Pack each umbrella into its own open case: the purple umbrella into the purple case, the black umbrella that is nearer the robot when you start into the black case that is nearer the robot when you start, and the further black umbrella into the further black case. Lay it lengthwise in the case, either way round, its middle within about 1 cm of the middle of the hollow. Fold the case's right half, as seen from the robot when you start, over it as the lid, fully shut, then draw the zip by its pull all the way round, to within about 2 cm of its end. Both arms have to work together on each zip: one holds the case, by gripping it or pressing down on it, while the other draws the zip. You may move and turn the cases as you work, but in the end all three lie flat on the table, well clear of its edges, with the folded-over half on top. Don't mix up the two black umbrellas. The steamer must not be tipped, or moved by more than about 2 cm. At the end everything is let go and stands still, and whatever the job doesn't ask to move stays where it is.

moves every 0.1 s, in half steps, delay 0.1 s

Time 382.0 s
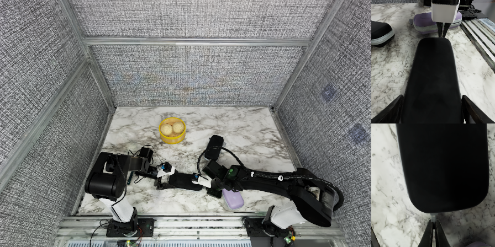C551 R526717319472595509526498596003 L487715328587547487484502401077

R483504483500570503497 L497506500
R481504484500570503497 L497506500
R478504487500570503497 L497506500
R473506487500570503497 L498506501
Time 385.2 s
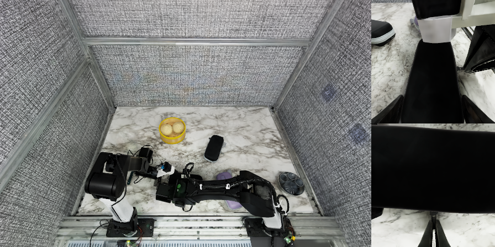C551 R499717312504596529600497496003 L487715328588547487485502401077

R490510510505502504497 L500504500
R492510509505502504497 L499504498
R495508506 L499504498
R498508504 L499504498
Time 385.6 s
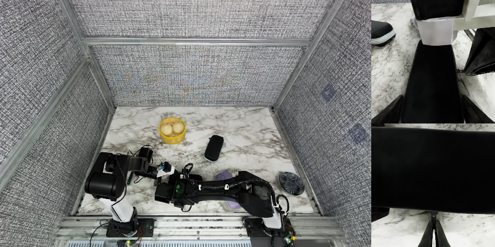C551 R497717313503595531600498495003 L487715329588547488484503401077

R501508502 L500504497
R503508500 L500504497
R506506501 L499504496
R506506501 L501504494
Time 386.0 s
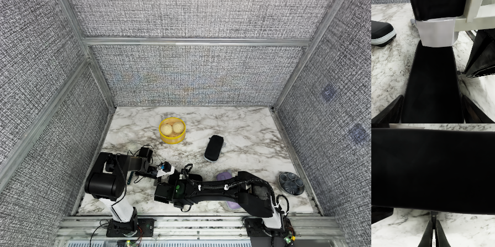C551 R496717313502595532600500495003 L487715329588547488484504401077

R507506500 L501504494
R507506500 L501504494
R507506500 L499504496
R507506500 L501504494
R503504500 L500502497
R500500500 L499500498
R500500500498500497517
R502500499496500495517 L499502498495500504490
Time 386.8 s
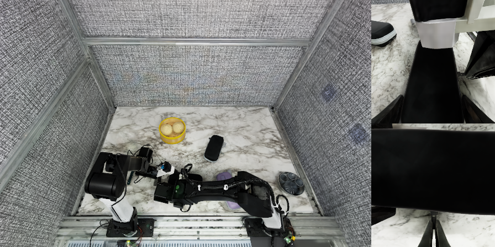C551 R495718314501594533600501495006 L487715329587547488485504401077

R506498498496500495513 L499502496
R512486493495498494500 L499502496
R512476493 L499502496
R512474493496498495500 L499502496
